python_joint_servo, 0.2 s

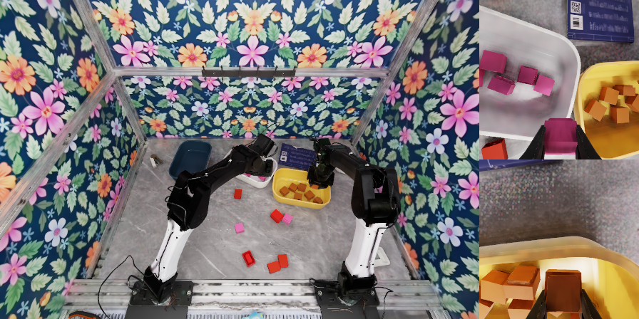R joints 4 115 86 -53 0 24, 406 -283 54, 12 0 -99, -34 -94 -4, 31. L joints -39 127 112 -42 0 -26, 432 -55 123, 41 -34 -85, -30 -93 22, 31. Camera -152 50 875, 65 0 -76, 0 -100 0
right.servo_j([0.076, 1.999, 1.504, -0.931, 0.004, 0.415])
right.gripper.move(0.031)
left.servo_j([-0.682, 2.214, 1.956, -0.735, -0.008, -0.452])
left.gripper.move(0.031)

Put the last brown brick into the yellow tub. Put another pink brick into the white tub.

right.servo_j([0.075, 2.013, 1.479, -0.876, 0.004, 0.415])
right.gripper.move(0.000)
left.servo_j([-0.650, 2.327, 2.052, -0.637, 0.000, -0.427])
left.gripper.move(0.000)
